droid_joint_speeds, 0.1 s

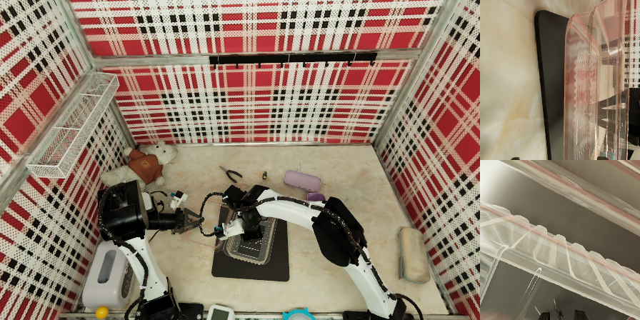R joints 55 133 106 -60 -5 -49, 250 81 32, -4 9 -99, 97 24 -1, 17. L joints 23 116 54 -47 65 31, 295 261 49, 21 -90 -39, -9 -41 91, 48. Camera -148 64 899, 66 5 -75, 5 -100 -3

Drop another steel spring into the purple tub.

[0.00, 0.03, -0.06, 0.09, -0.01, -0.01, 0.82, 0.00, 0.00, 0.00, 0.00, 0.00, 0.00, 0.49]
